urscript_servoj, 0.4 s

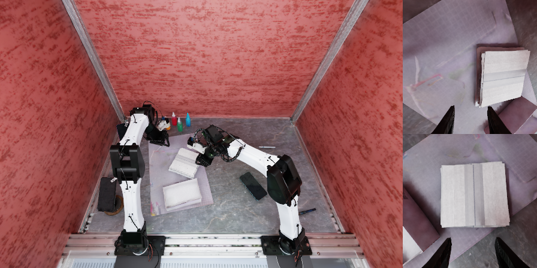R joints 41 119 98 -40 -16 -22, 363 60 106, 19 50 -85, 92 -40 -3, 49. L joints 1 131 123 -80 22 20, 448 245 110, 3 -37 -93, -35 -87 34, 40. Camera -118 62 891, 63 -1 -77, 0 -100 1
servoj([0.7105, 2.0730, 1.7143, -0.6969, -0.2719, -0.3779]) # right
rq_move(124) # right
servoj([0.0107, 2.2791, 2.1395, -1.4019, 0.3808, 0.3481]) # left
rq_move(148) # left

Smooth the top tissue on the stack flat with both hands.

servoj([0.6774, 1.9329, 1.6339, -0.6796, -0.3076, -0.4013]) # right
rq_move(122) # right
servoj([0.0208, 2.2659, 2.1558, -1.4222, 0.4008, 0.3604]) # left
